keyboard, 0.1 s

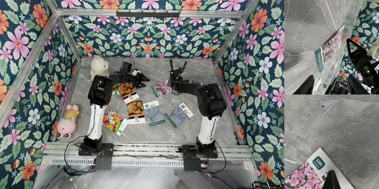R 235 906 617, 8 77 64, 93 17 -32, 0. L 34 887 603, 89 46 3, 44 -87 21, 55. Camera 948, 0 87 50, 100 0 0

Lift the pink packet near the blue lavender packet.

R> f4 w1 L> d1 f3
